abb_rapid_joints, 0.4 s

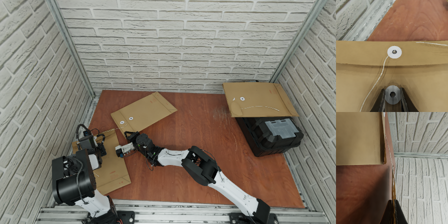R joints 59 158 115 33 11 -88, 403 292 49, 67 72 -17, 11 12 99, 4. L joints 24 92 28 20 -1 -1, 330 453 16, 65 31 -70, 43 -90 0, 23. Camera -120 70 889, 63 0 -78, 1 -100 1
T_ROB_R: MoveAbsJ [59.2,157.7,114.9,33.4,11.4,-88.2], vmax, fine, tool0;
T_ROB_R: g_MoveTo 4.4;
T_ROB_L: MoveAbsJ [24.0,92.3,27.8,20.4,-1.3,-0.8], vmax, fine, tool0;
T_ROB_L: g_MoveTo 22.6;

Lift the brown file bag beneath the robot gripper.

T_ROB_R: MoveAbsJ [56.8,142.8,97.4,39.5,11.8,-89.0], vmax, fine, tool0;
T_ROB_R: g_MoveTo 0.0;
T_ROB_L: MoveAbsJ [21.2,79.0,35.7,-1.7,7.0,7.3], vmax, fine, tool0;
T_ROB_L: g_MoveTo 0.0;
